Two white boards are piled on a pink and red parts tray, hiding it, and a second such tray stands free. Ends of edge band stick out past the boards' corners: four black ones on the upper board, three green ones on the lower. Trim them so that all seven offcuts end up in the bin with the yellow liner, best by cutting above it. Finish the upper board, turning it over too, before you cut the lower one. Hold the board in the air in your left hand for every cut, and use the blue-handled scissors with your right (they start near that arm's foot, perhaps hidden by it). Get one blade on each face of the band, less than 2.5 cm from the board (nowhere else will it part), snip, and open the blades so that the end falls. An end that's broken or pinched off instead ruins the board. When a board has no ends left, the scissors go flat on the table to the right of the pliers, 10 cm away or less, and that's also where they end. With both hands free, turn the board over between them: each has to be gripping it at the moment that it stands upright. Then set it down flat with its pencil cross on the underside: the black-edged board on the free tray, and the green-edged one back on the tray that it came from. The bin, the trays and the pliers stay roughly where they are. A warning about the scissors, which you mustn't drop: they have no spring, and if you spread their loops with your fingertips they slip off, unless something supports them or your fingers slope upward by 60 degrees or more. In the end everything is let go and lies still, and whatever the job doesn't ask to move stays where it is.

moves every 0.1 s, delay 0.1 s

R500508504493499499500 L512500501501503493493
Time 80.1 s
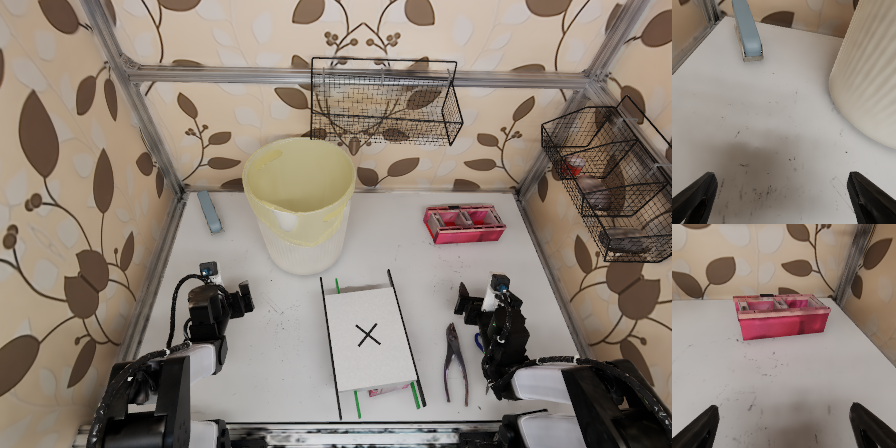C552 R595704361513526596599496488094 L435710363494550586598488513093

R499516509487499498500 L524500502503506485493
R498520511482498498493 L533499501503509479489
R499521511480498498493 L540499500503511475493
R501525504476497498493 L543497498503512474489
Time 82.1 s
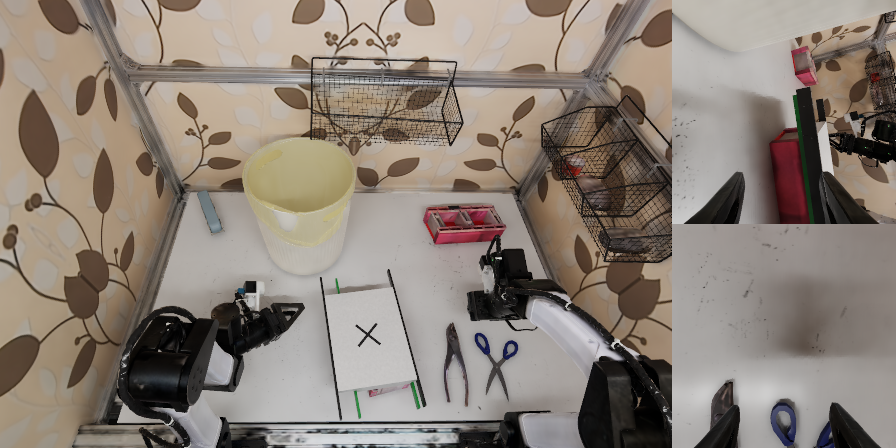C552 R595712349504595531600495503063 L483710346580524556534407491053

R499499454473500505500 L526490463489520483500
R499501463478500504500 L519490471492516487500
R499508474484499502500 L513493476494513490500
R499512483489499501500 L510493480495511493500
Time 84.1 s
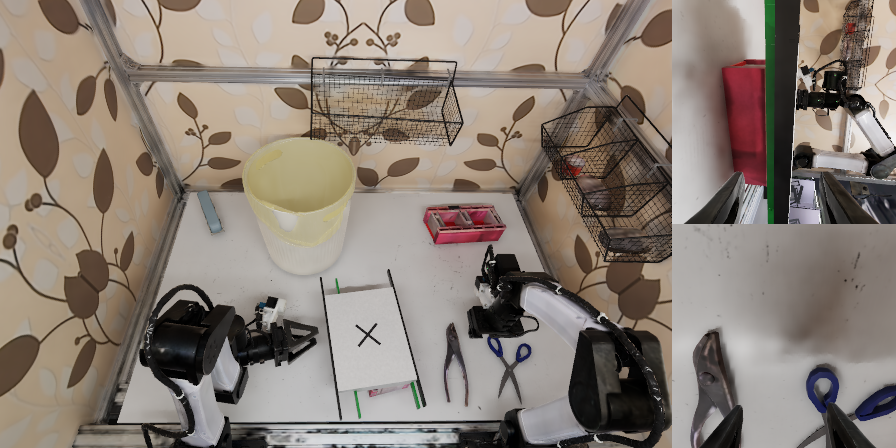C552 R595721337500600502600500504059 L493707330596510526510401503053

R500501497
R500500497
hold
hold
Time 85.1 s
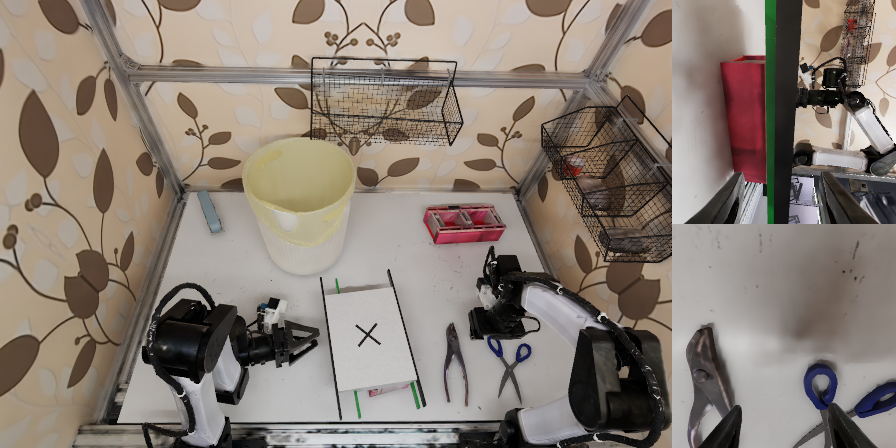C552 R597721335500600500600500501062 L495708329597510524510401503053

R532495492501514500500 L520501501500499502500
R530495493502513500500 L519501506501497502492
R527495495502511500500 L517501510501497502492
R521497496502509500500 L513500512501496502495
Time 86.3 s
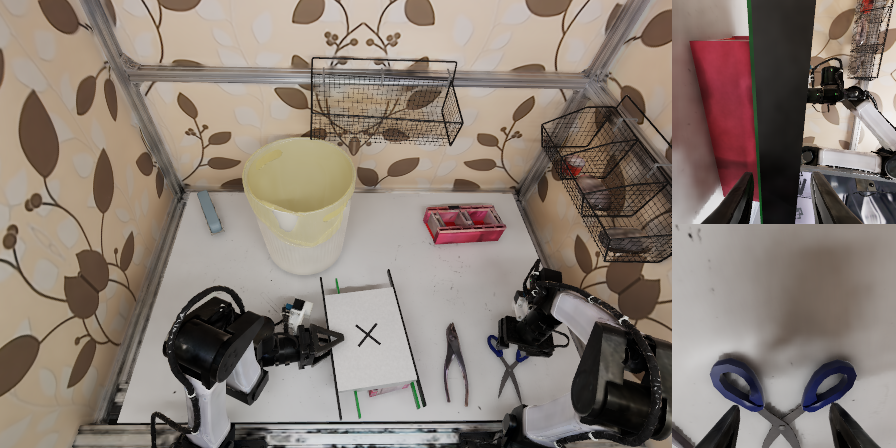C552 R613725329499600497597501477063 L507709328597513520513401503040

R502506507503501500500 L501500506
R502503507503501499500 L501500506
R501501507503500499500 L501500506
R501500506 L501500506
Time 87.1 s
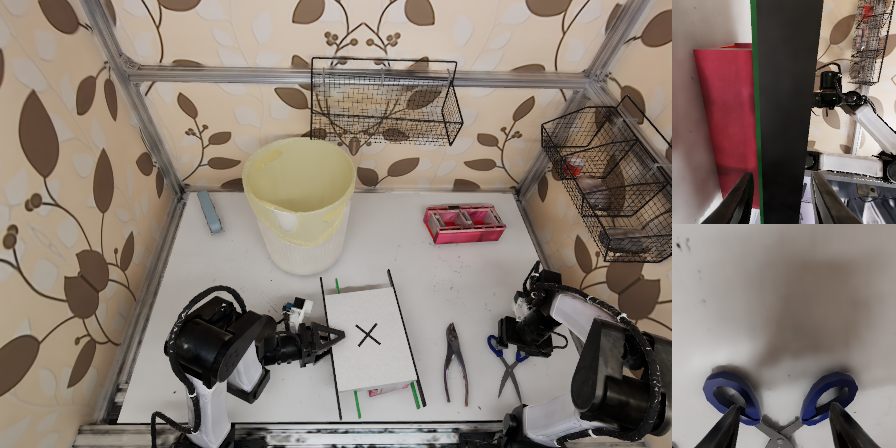C552 R613727330499600499597501476063 L508709329596514523513401504040

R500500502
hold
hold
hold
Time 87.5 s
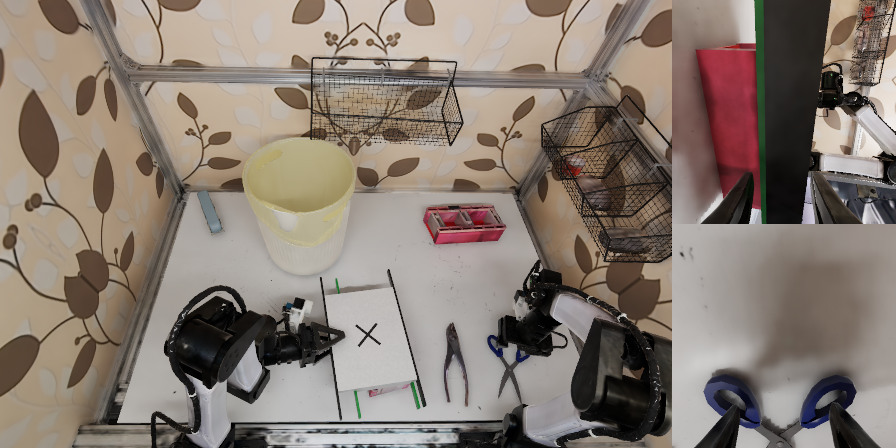C552 R614727331499600500597500476063 L508709329596514523514401504040

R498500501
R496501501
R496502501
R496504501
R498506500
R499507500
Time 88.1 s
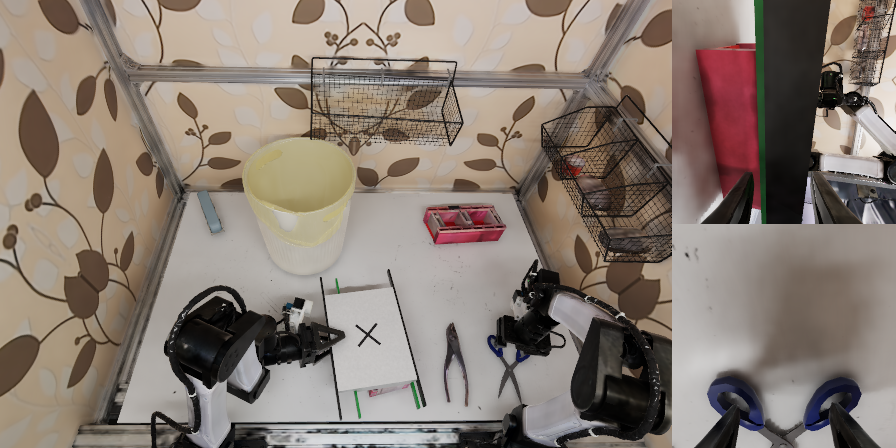C552 R613728331499600499597500476063 L508709329596514523514401504040

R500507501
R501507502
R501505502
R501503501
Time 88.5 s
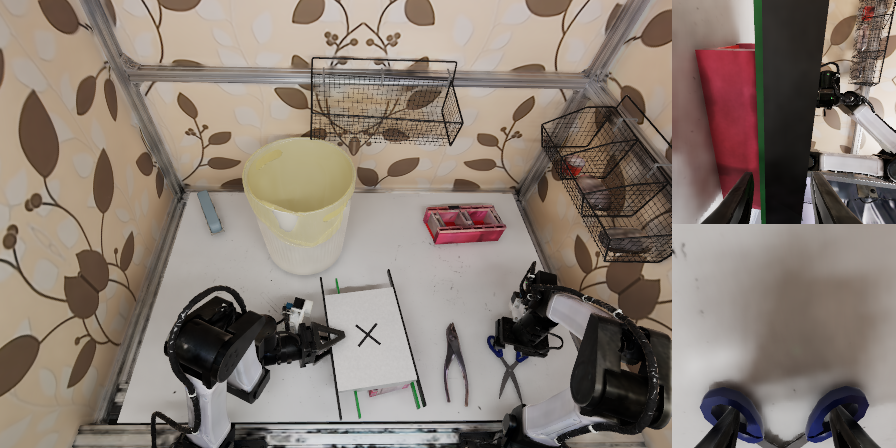C552 R613730331499600499597500476063 L508709329596514523513401504040

R500502501
R500502501
R500502501
R501502501
R500502501
R500502501
R500502501
R501502501
R501502501
R500502501
R500502501
R500502501500500500470 L500500500500501500485
R500502501500501500470 L500499500500500500485
R501502500500500500460 L500496500500500500478
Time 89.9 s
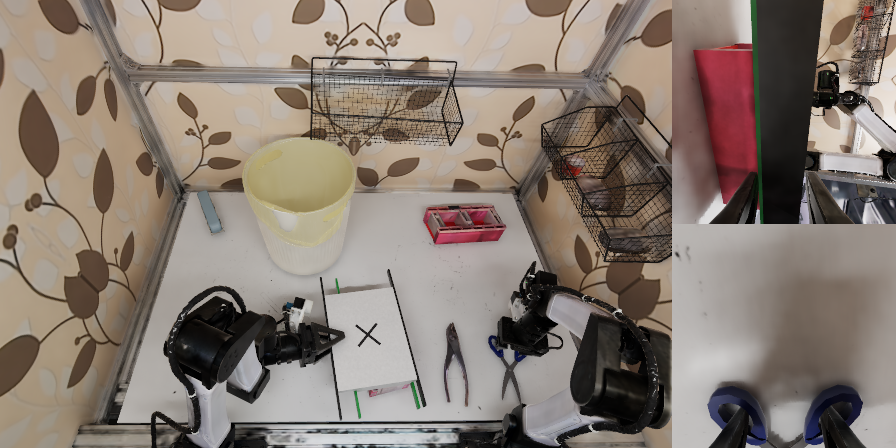C552 R613730332499600500597501476035 L508709329597513522513401503026

R500500498499500500465 L500493500499500501485
R500500497499500500477 L500490499499500501481
R499500497499500500483 L499493499496500502484
R499500497499500500483 L499495500497500501485
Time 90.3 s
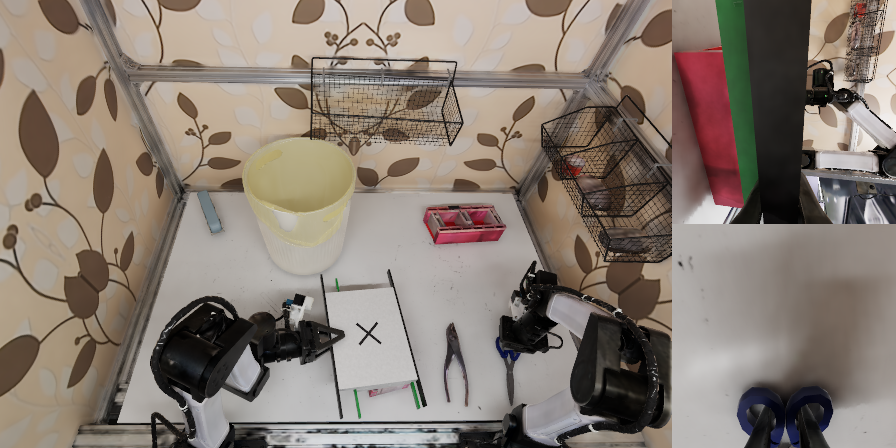C552 R613730332499600501597501476018 L508705329597513522513401502016

R499500497499500500483 L500496500497500501485
R500482497 L500483497
R500465497 L501469493
R500465498 L501472494
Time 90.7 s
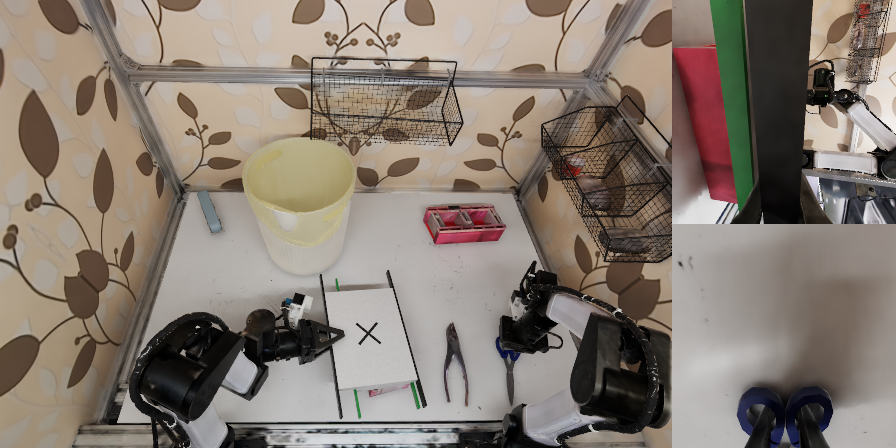C552 R613730332499600500597501476018 L508702328596515522515401504016

R500470500 L502483497
R499482497 L502494500
R499488495 L503494503
R500488498 L504487504506500496490
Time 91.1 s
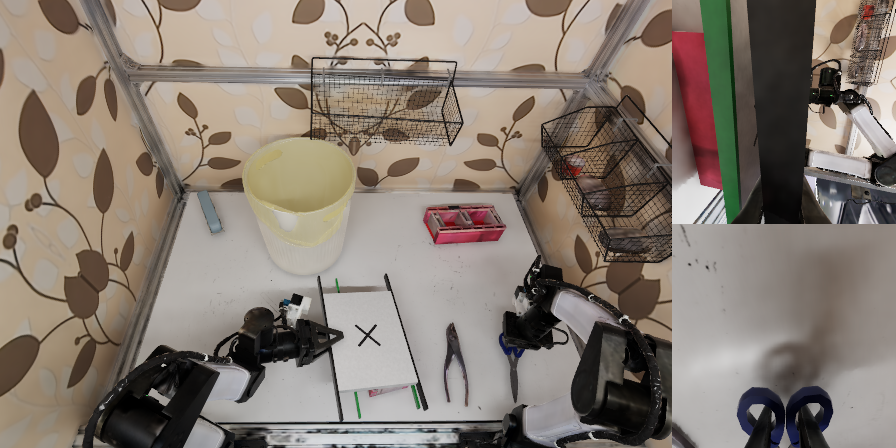C552 R613724332499600500597501476018 L507699326596518522517402509016

R500488499 L504488503505500496490
R501489501 L503488503506500497490
R501491502 L502488503506500497490
R501495502 L502489503506501497490
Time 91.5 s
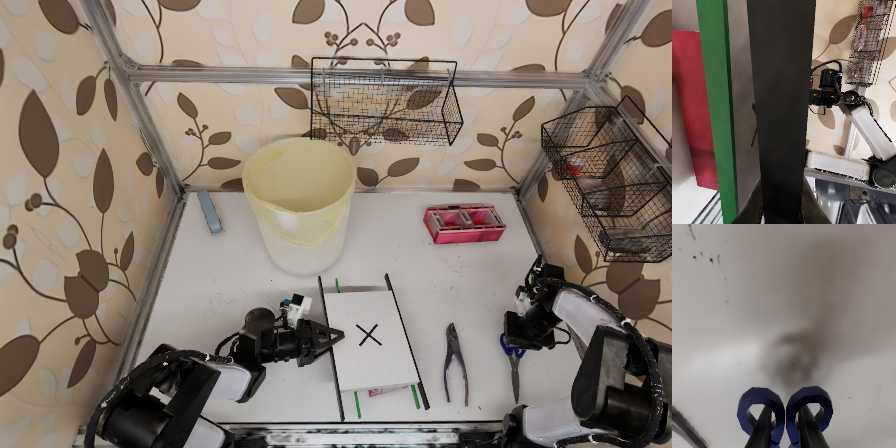C552 R613722331499600500597501476018 L507699326596518522516402509016

L501490503505501498490
L501493502504501498490
L500497501
hold
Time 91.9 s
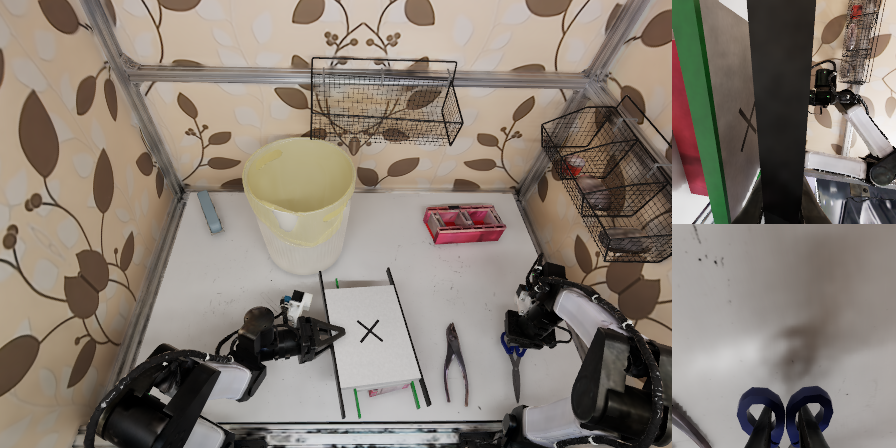C552 R613721331499600500597501476018 L508696327596514523514401504016

hold
L500502499
L500502499
hold
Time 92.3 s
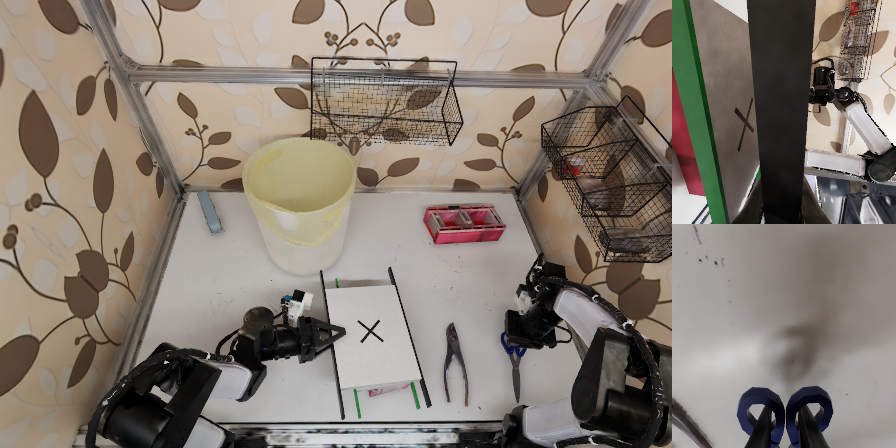C552 R613721332499600500597501476018 L508696327597514522513401503016

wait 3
R493491512506497498490 L500482497503498502490
R486481525513493495490 L500464494507496503490
R477470534520490494490 L499447493511494504490
R475464539524490494490 L500442493513493505490
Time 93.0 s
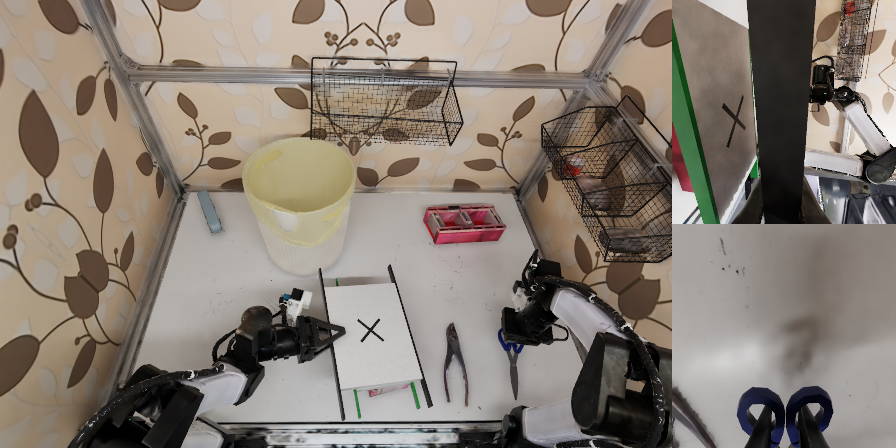C552 R610718335501600506598500481018 L508689326596512523513401498016

R473462537525491495490 L497452499509491508490
R472461535524491497490 L493464504505489510490
R471460534525492498490 L490468510504487511490
R472458535526493499490 L488465512505487510490
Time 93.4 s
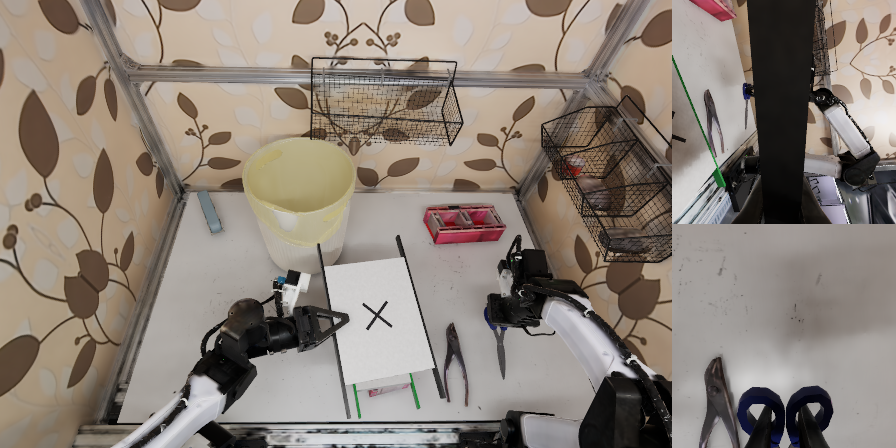C552 R600707344503596529600499494018 L508666324595508529514403481016

R473457537528494501490 L486458515508488509490
R475455539529494502490 L485452514511489508490
R477452541530495503490 L484448515513489507490
R477449542531495503490 L482447517514489507490
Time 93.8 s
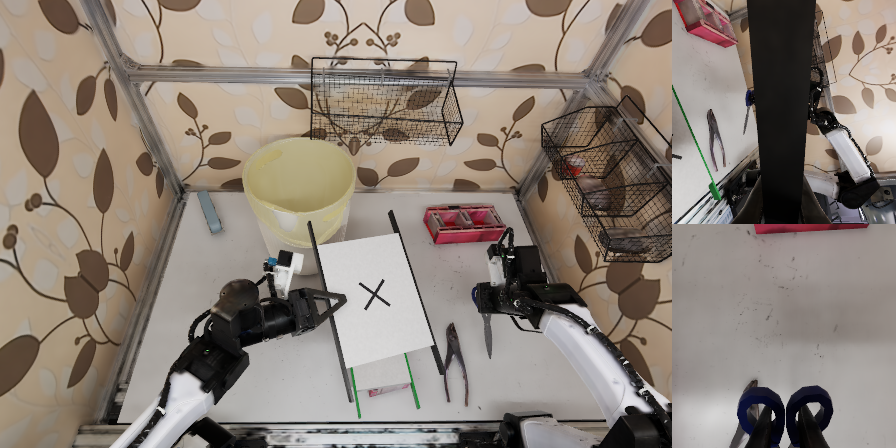C552 R591697352499587550600500502018 L506652327592512537523406475016

R478445542532495504490 L481446519514489507490
R478442541533495505490 L481447520514489507490
R480437540534495505490 L482450520513490507490
R480434538535495506490 L482451520513490506490
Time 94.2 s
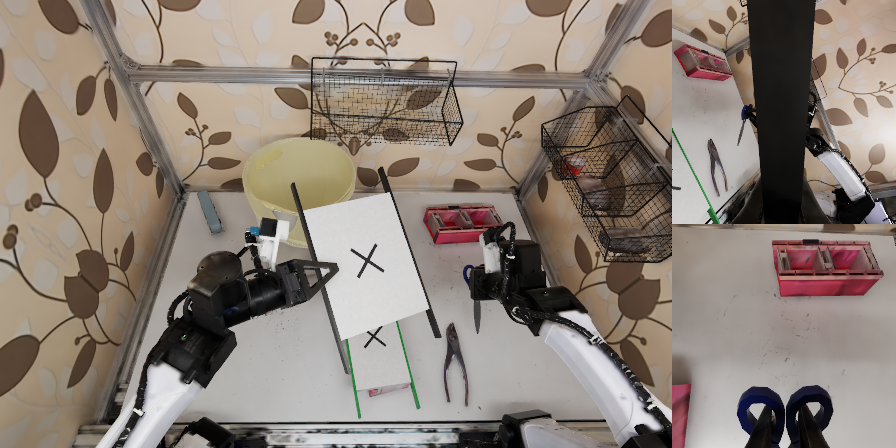C552 R584685360493572569600502508018 L502633333588510546529412463016

R481430535535495506490 L481451520513490506490
R481427533536495506490 L480450520514490506490
R481425528536494506490 L477449522514490506490
R481422524537494506490 L475450523515491506490
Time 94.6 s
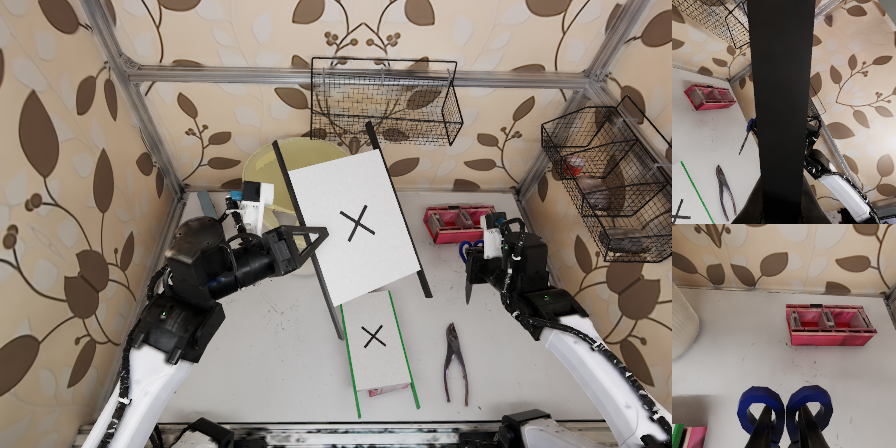C552 R580672369487552585599504513018 L497617340584508553536419454016

R483419518537494506490 L473453524514491506490
R483417514538494505490 L473456525514492506490
R483416509538494505490 L471460526513493506490
R483415505537494505490 L469463527513494505490
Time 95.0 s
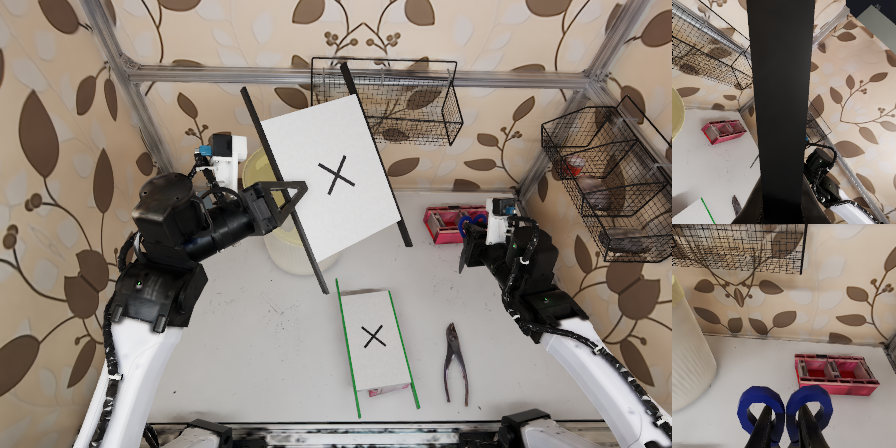C552 R576655374482526595598505517017 L488601349579503562545428447016

R484418500536494505490 L469470527512495505490
R485419498534494505490 L470476526511496504490
R487427496531494505490 L477482520509497504490
R486427495530494505490 L476484519508497503490
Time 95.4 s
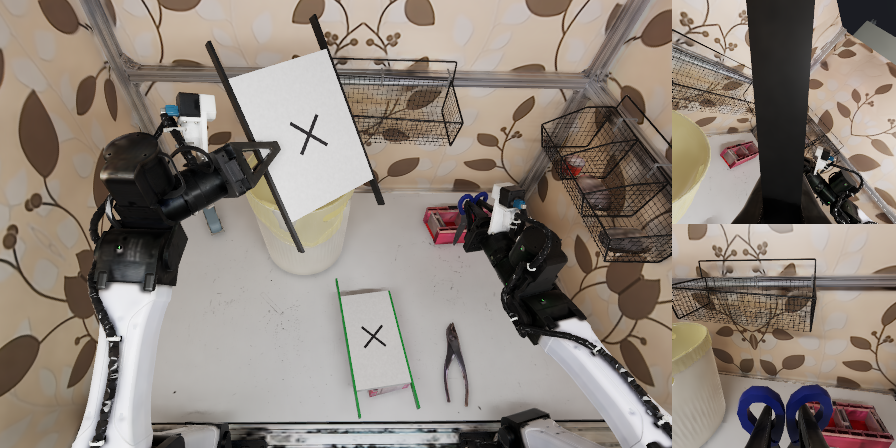C552 R572639376477502597597504522017 L478593360575500566551435443016

R484430495529494505490 L474482520510497503490
R484437495527495504490 L475482519510497502490
R483437494527495505490 L473482522510496503490
R482436492528494505490 L473483524510496503490
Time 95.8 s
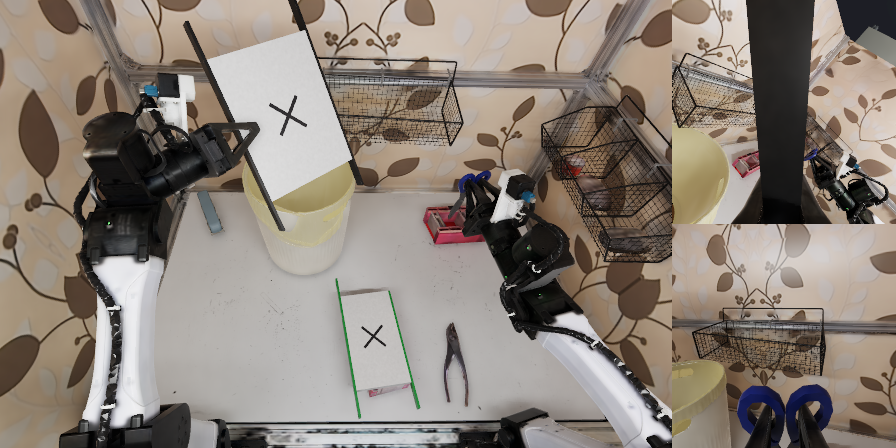C552 R567625376474482595596504528017 L470590368574498567553439441016

R484438492526495505490 L474484521510496503490
R482438491527494506490 L472485523510496502490
R480439491527494506490 L471485524509495502490
R480444492525494506490 L473484523509495502490
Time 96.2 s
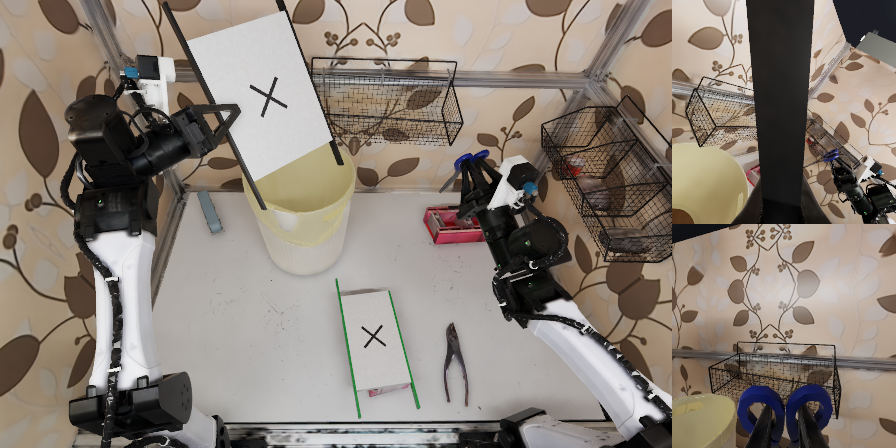C552 R562611377470464588594503533017 L461588377573495568555445437016

R476447493525493506490 L472485524508494502490
R474449493525493507490 L470486525507494501490
R473453493524493507490 L471487524507494501490
R470459494523492508490 L479491516504495500490
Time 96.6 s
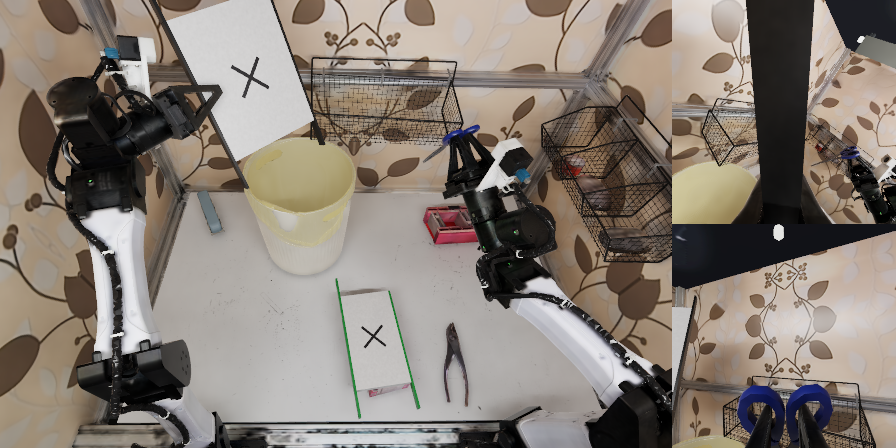C552 R553599379467447578592503540017 L453584385573491568557452433016

R468462495522492509490 L488495508501495499490
R468465495521492509490 L495494501500496498490
R465472494521492509490 L497493499500496498490
R464477492522491510490 L496493500500495498490
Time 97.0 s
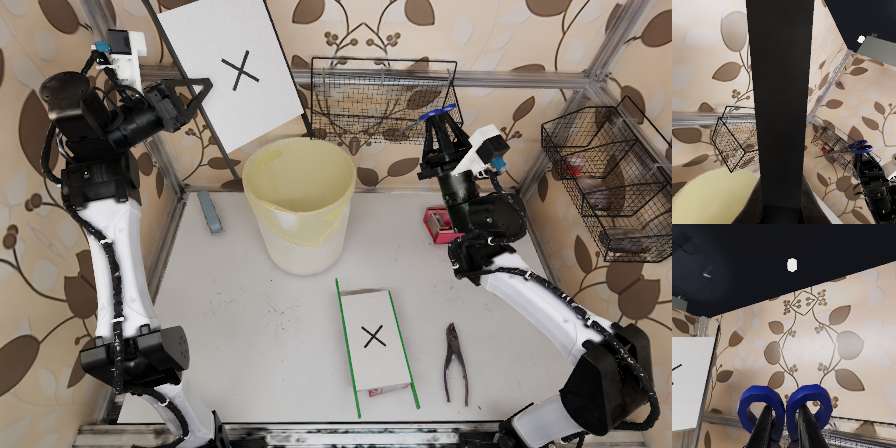C552 R541591381466433566588503548017 L450584388573491568558455432016

R468481491520492509490 L496493501500495498490
R467489488519491510490 L495494501499494498490
R466492485520491511490 L495496502499495498490
R470494484518491511490 L496500502498496498490
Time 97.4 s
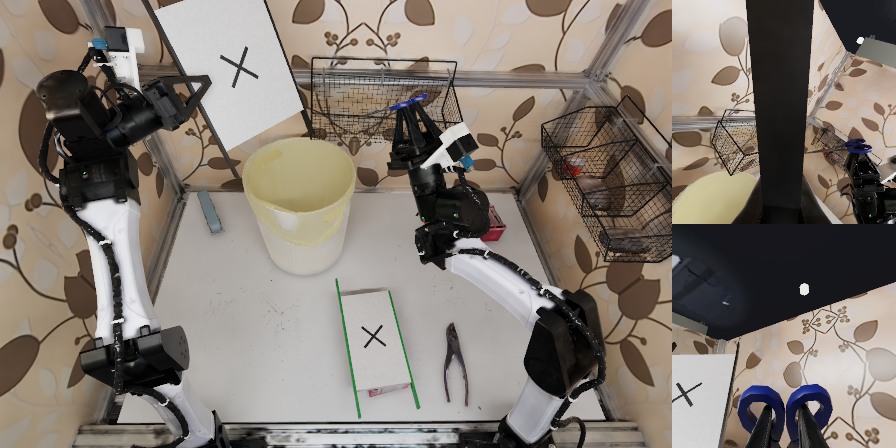C552 R529587382467421552583502556017 L450582388572489569559456432016

R473501484516492510490 L497502502498497498490
R479505484514493509490
R483505484513494508490
R484506485511495507490 L501501498
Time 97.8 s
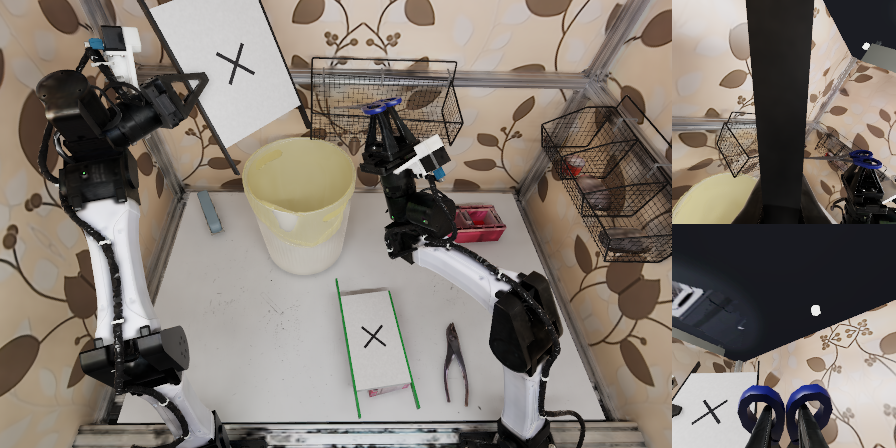C552 R519588379471412538578501563017 L448583389569489572560454435016

R486507488509495506490 L502500496
R490506491507496504490 L502497495
R490505495506497503490 L502496495
R490504498505497502490 L502496496
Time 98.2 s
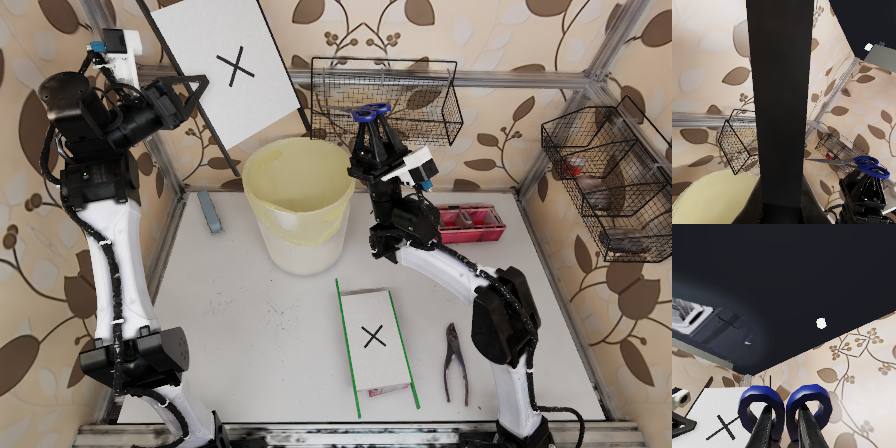C552 R515588376475408530575501566017 L448584389568490572560452436016

R489504499504498501490 L502497497
R486506500502497500490 L501498498
R485507501502497499490
R485507502502497499490
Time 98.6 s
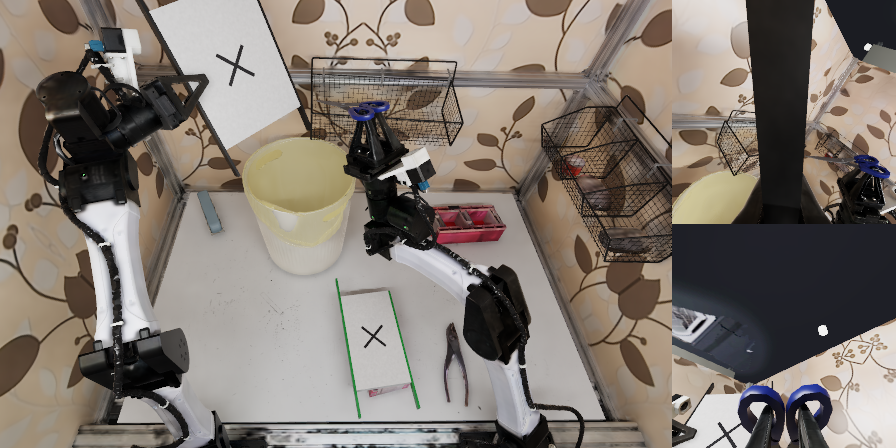C552 R514587376478406525574501567017 L448583388568489572560453436016

R487509503501498499514
R489510503
R491510503500499498496
R492509502500499498487
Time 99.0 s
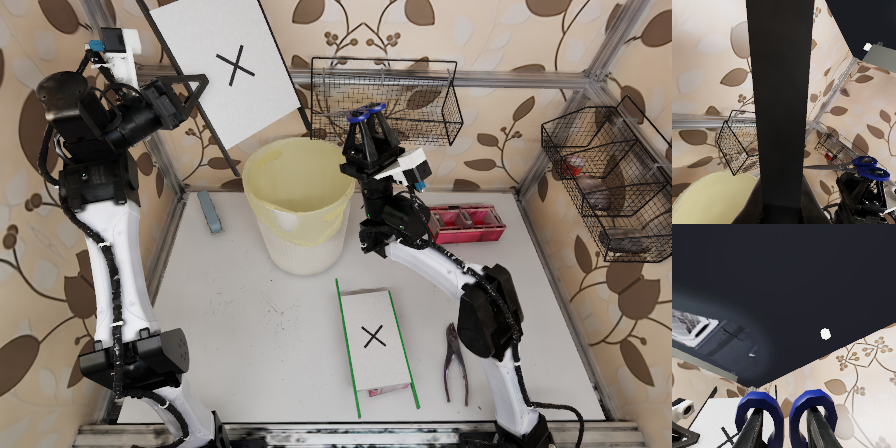C552 R513586375479405523573500568027 L448583388569490572560453436016

R492509502500499498493
R493508502500499498493
R494506502500499499493
R497502500500499499514
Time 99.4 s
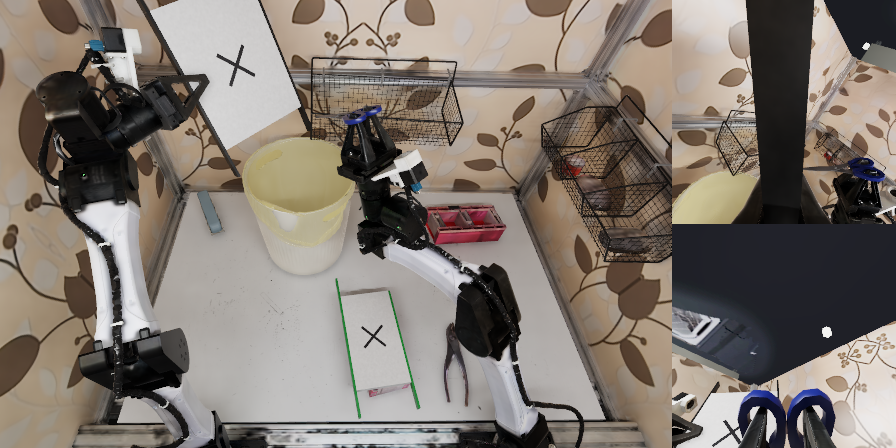C552 R511588376478405523573499568023 L449583388569489572560454435016

hold
R501498499500500500496
R501499499500500500488
R501499499500500500494
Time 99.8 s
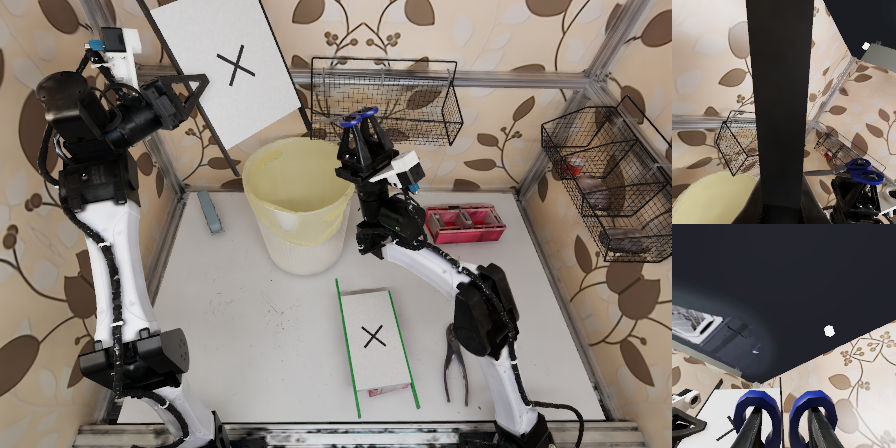C552 R510589376476405523572498569028 L449583388569489571560454435016

R502499500
R502499500
R501499500
R501499500500500500507
R501499500500500500507
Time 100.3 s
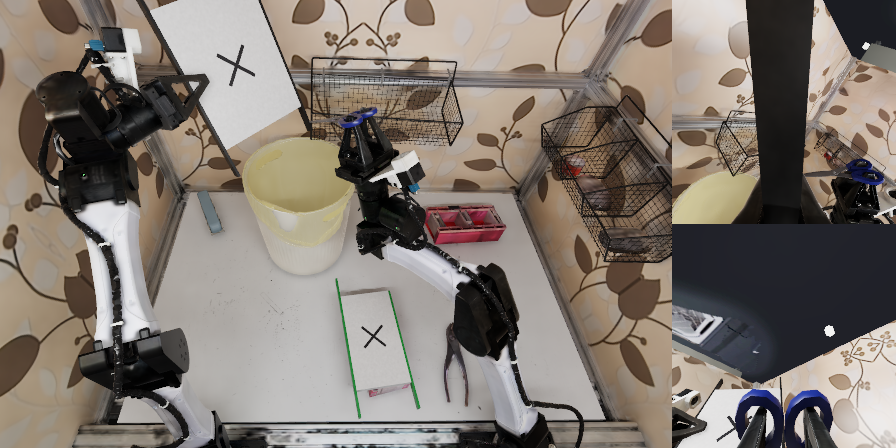C552 R510589376476405523572498569026 L449583388569489571560454435016

R501499500500500500512
R501499500500501500508
R501499500500501500512
R501499500500501500508
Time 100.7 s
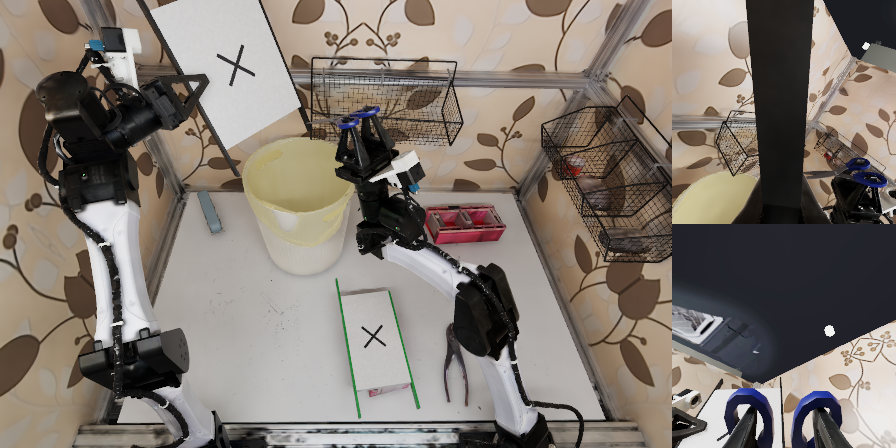C552 R510589376476405523572498569040 L449583388569489571560454435016

R501499500500501500512
R501499500500501500508
R501499500500500500505
hold
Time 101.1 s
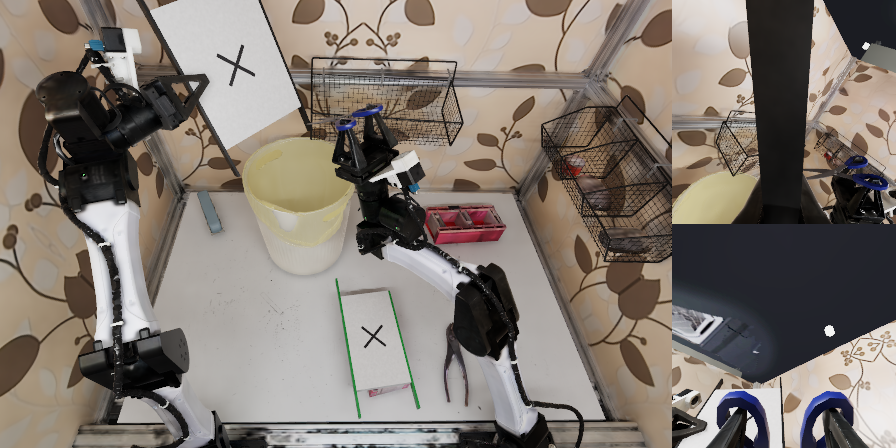C552 R510589376476405523572498569053 L449583388569489571560454435016

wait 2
R499498502
R498497504
R497496507
R495496509
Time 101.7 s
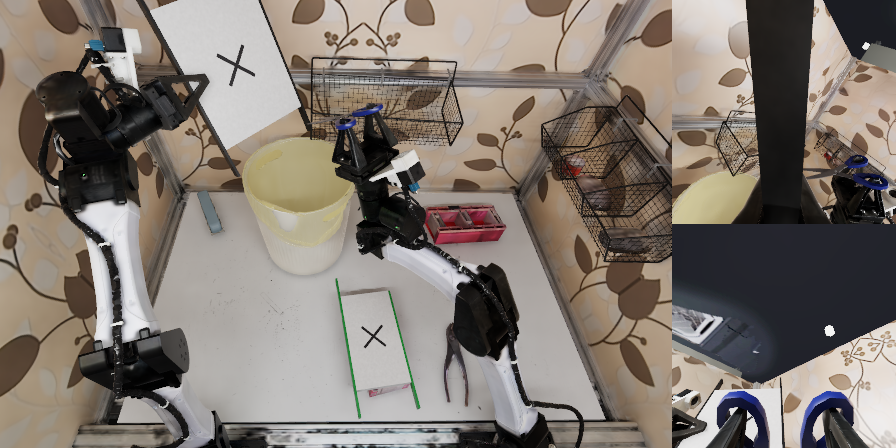C552 R511588376477405522572498569053 L449583388569489571560454435016

R490505513
R484516519497500498500
R479524525496500497500
R479525526496500497500
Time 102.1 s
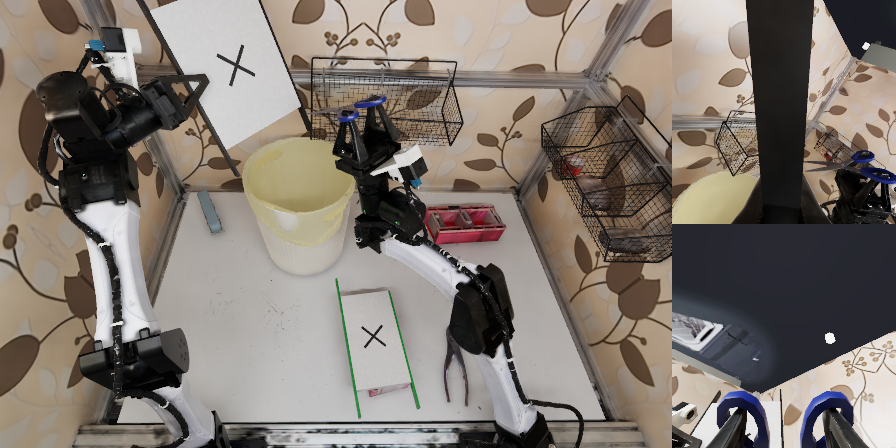C552 R510586377479404520572498569053 L449583388569489571560454435016

R482521522497500498500
R484516519497500498500
R486511515
R487510515
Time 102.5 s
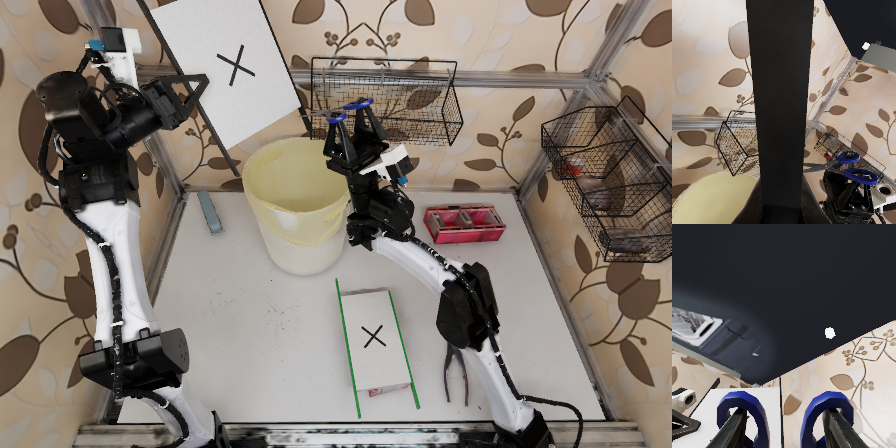C552 R507589380478405521572498569053 L449583388569489571560454435016

R487511515497500498500
R486513517497500498500
R485514518496500497500
R486514517496500497500
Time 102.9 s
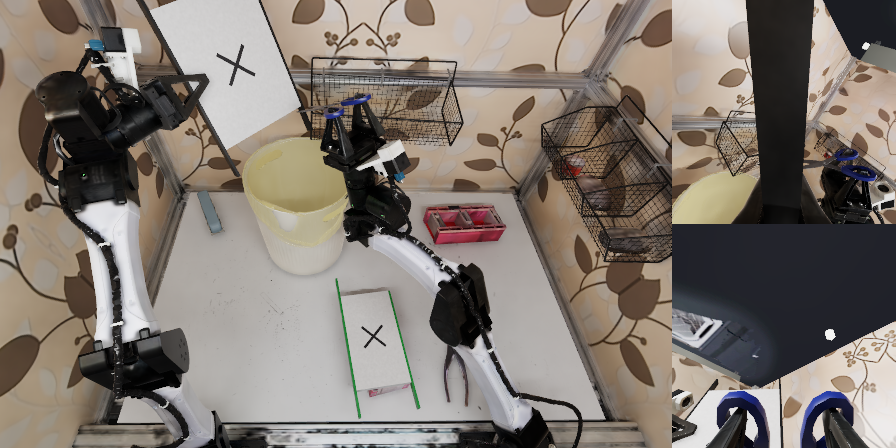C552 R505588382479404519572498569053 L449582388569489571560454435016

R488514515496500497495
R490513512497500498495
R492513510497500498493
R492513510497500498493
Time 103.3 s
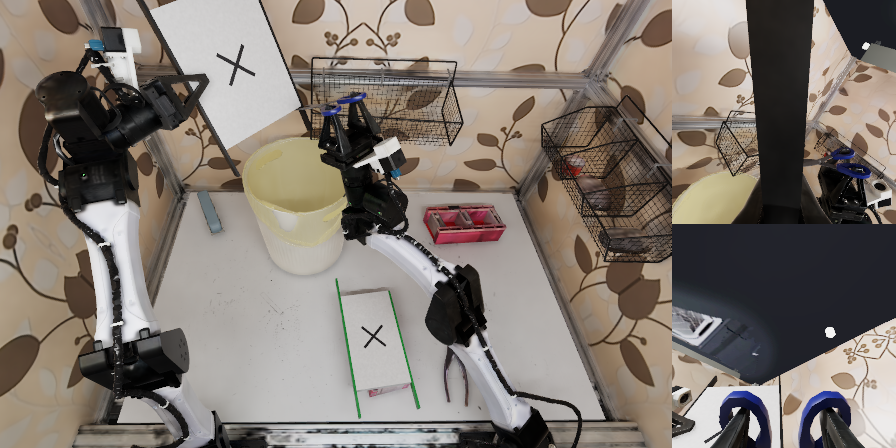C552 R504588383478405521572498569047 L449582388569489571560454435016

R492513510497500498493
R492513509498500498493
R494509507498500499493
R498503502499500500493
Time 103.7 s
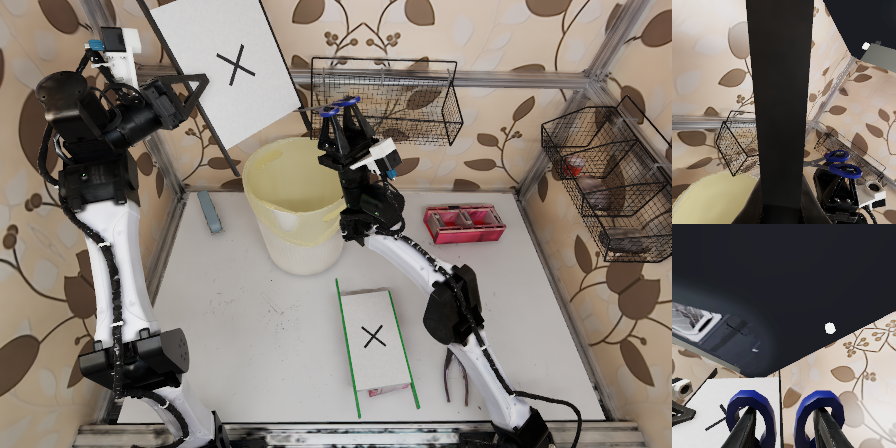C552 R502591386477405523572499569038 L448582388569489572560454435016

R501498499500500501493
R501498499500500501493
R501498499500500500493
R502498500500501500493
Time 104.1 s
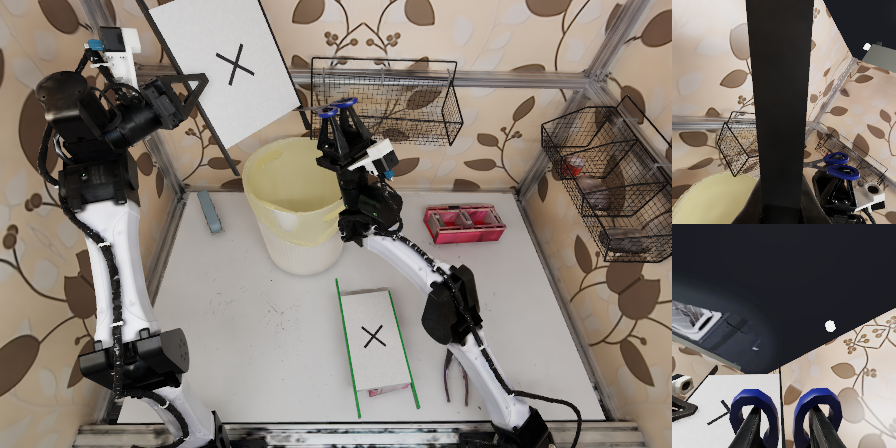C552 R502592386476406523572499569031 L448582388569489572561454435016

R502498499501500500493
R502498499501500500495
R501498498501500501495
R501498498501500500509
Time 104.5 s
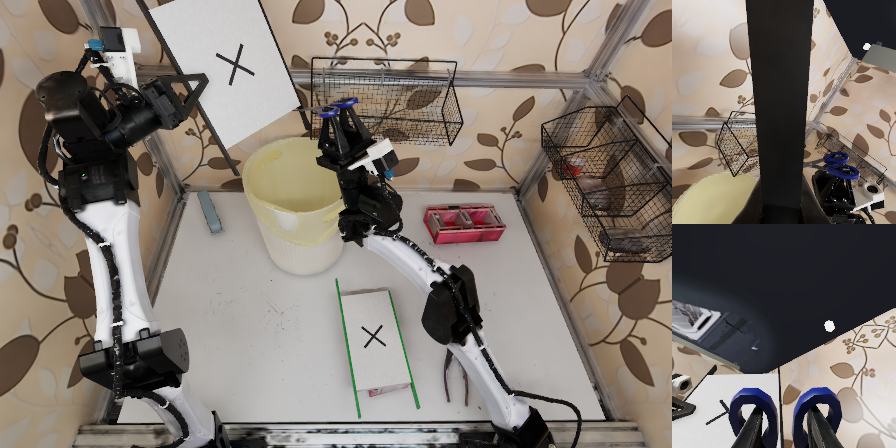C552 R502592386476406523572499569030 L448582388569489572561454435016

R501498498
R502499499501500500514
R501499498
R500499498
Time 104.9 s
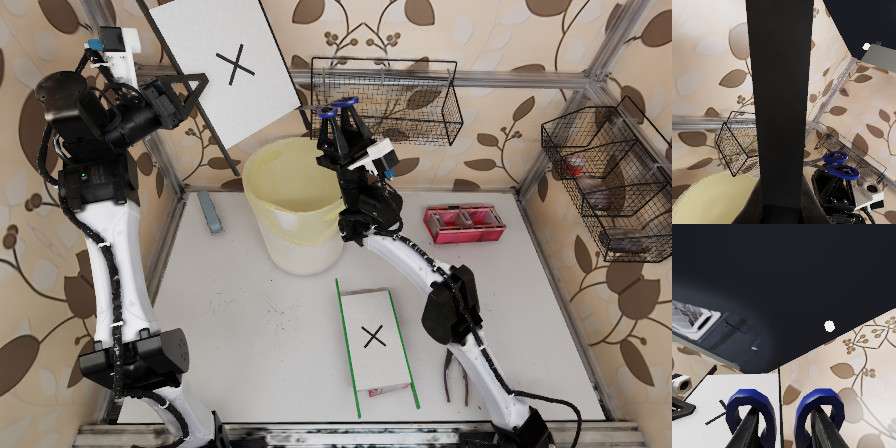C552 R502592386476406523572499569039 L449582388569489572560454435016

R500499498501500500496
R500499498500500501504 L499501502
R501499498 L499501502
R501499499500500501511 L499501502
